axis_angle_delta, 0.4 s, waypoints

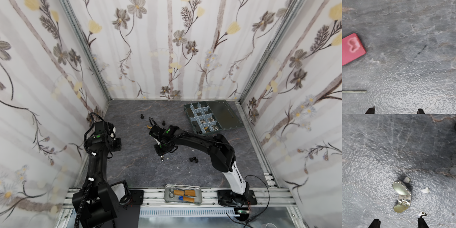R 233 111 70, 5 21 -98, 52 -84 -15, 32. L 237 376 137, 37 5 -93, 17 -98 1, 40. Camera -130 69 884, 63 -1 -77, 0 -100 2

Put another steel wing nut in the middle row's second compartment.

right position: -0.1 -0.2 -5.5; rotation: -0.87 0.48 -0.08 6.5; gripper: 2.9
left position: 0.0 0.0 0.0; gripper: 4.0
